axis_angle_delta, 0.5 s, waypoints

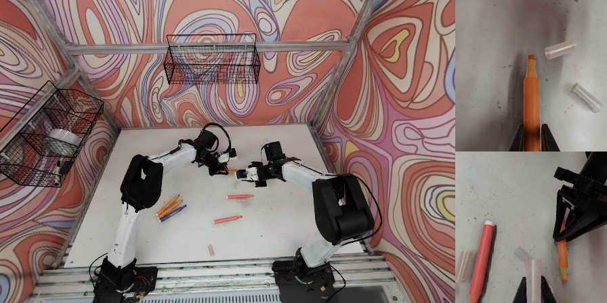R 339 -122 85, 22 69 -69, 91 10 39, 14. L 414 -48 31, 2 -61 -79, -98 -15 9, 14. Camera -86 -45 792, 63 -2 -78, -4 -100 -1

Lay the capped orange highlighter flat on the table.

right position: 1.3 6.0 -0.1; rotation: 0.18 -0.77 0.61 26.4; gripper: 0.0
left position: -10.0 11.6 4.2; rotation: -0.14 -0.32 0.94 16.8; gripper: 0.0
